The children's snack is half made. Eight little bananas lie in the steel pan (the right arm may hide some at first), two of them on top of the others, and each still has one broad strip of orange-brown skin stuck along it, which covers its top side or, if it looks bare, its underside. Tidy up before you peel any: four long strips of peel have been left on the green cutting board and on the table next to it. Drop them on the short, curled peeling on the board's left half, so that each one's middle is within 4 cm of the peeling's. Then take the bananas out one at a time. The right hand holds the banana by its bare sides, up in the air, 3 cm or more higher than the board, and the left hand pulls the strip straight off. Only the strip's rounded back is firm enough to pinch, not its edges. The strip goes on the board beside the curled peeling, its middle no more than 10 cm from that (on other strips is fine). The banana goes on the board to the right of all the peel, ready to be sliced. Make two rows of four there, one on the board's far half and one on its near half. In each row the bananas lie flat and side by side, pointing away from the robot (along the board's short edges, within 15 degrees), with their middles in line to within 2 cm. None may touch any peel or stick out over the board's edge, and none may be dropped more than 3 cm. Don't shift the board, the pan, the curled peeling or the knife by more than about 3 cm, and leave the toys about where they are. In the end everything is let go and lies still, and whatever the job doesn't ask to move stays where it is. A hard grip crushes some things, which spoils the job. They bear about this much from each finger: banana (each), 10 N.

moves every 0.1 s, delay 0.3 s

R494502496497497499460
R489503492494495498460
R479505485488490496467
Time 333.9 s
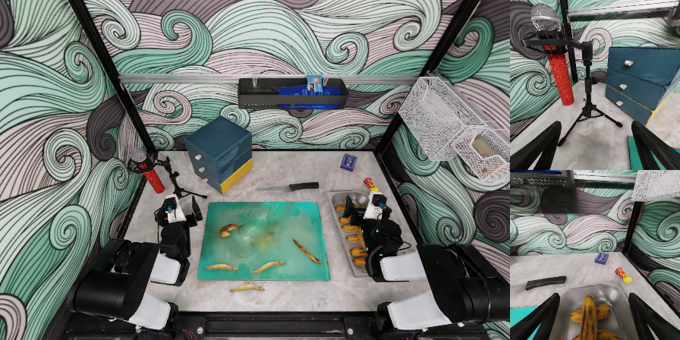C549 R597664360512508599599500488094 L435664357473505596596498527094

R471508479484486494487
R465517476479483493493
R463529473474482492500
R463536473470482491500
R463532473470482491500
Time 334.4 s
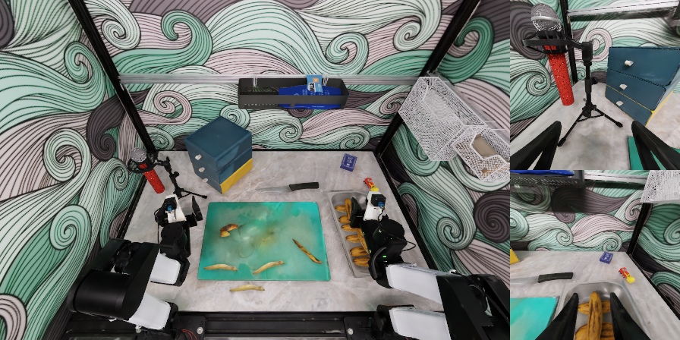C549 R591660355502514599600495499043 L435664357473505596596498527094

R464525473472482491500
R465523471473482491500
R466523469473483491500
R467521468474483491500
R467517468476483491500
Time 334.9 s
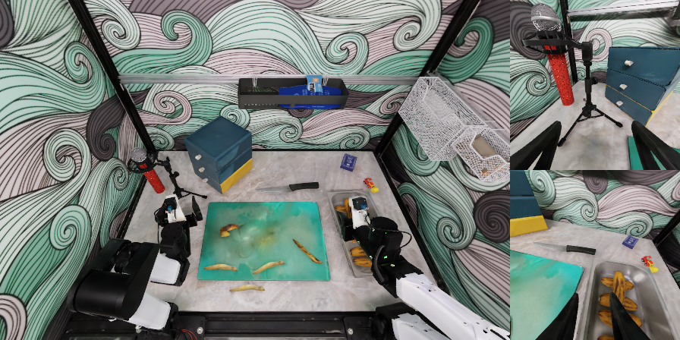C549 R577668346483543589597489524043 L435664357473505596596498527094

R468515468477483492500
R469515469476483492500
R471514470478484492500
R480509477483488494500
R483507479486490495500
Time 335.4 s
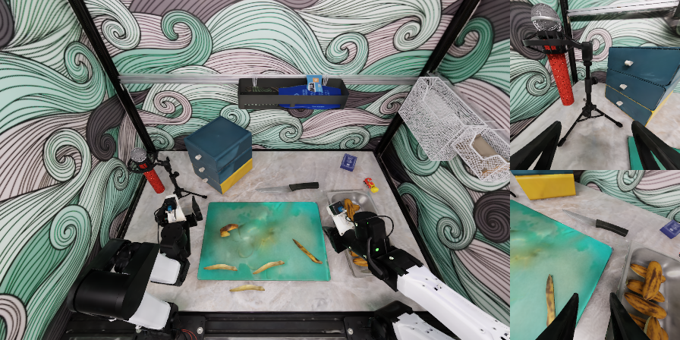C549 R564673337472566569588490546043 L435664357473505596596498527094

R485504482488491496500
R484502484489491497500
R485500487491492498500
R488499489493494498500
R489499490494494498500
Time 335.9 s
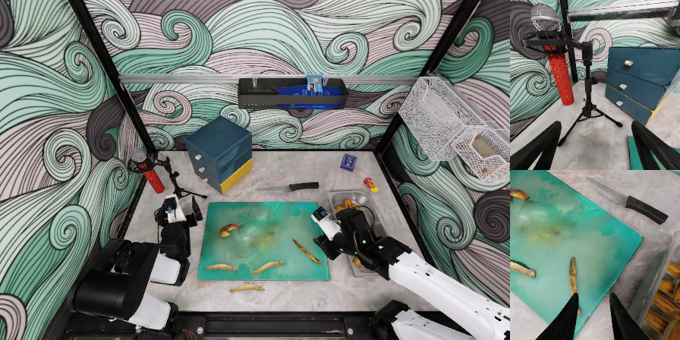C549 R555678329469582548579495561043 L435664357473505596596498527094

R490498492494495499500
R490498493494495499500
R490497493495495499500
R490497493495495500500
R493496495497496500500
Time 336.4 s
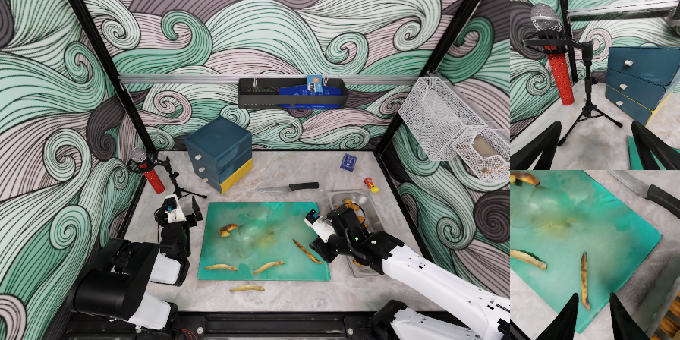C549 R552679326468586540576497565043 L435664357473505596596498527094

R495496497498497500500
R496496497
R496495498
R496495499
R496495499
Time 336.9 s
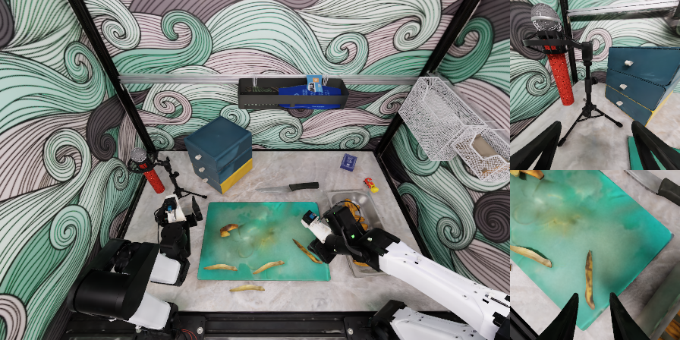C549 R551679324468588536574499567043 L435664357473505596596498527094

R496496499
R498498499
hold
hold
hold
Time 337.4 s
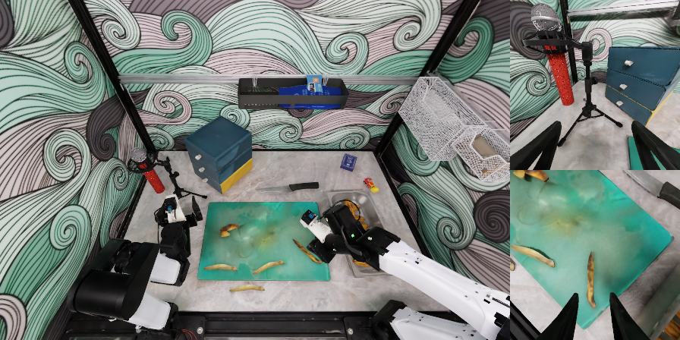C549 R550678324467588535573499569043 L435664357473505596596498527094

hold
hold
R499505501 L504501496498503501460
R497511500 L509502492496507503460
R495523500 L517504484493513505467
R494534499 L525506479490518508487
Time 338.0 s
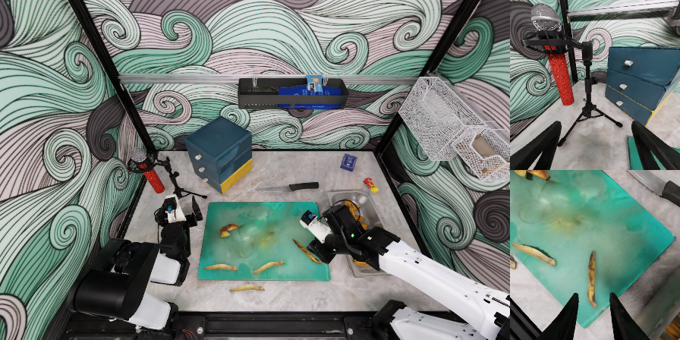C549 R550678324467588535572500569043 L435664357473505596596498527085

R496541499 L530511476487522510493
R497540501 L533517475485524511500
R497528505504503502500 L535524474482525512500
R498519506504503503500 L536530472479526512500
R498508506504502503500 L536532471478526513500
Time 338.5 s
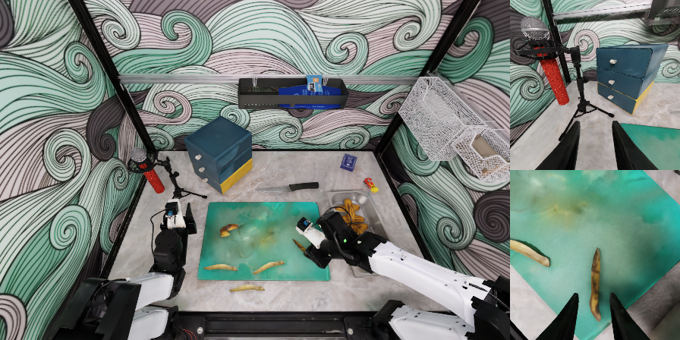C549 R548690322468590531571501571043 L442661349490508599599506510042

R499504505504502502500 L536534469477526513500
R502504503502502501500 L536533469477526513500
R503505500 L536527470479526512500
R504506499 L535522469480526512500
R504507498 L534518468482526511500
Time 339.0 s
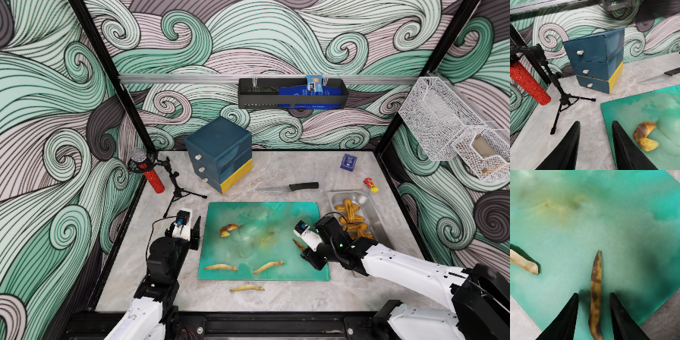C549 R547693324466588534571500571043 L453666339516524596596518480042

R505506499500502499460 L533515467483526511500
R503504499500502499460 L532512467484525511500
R501501501501502500480 L531510467485525511500
R501501499500501500493 L530508467486525510500
R501501499500500500493 L528508467486524510500
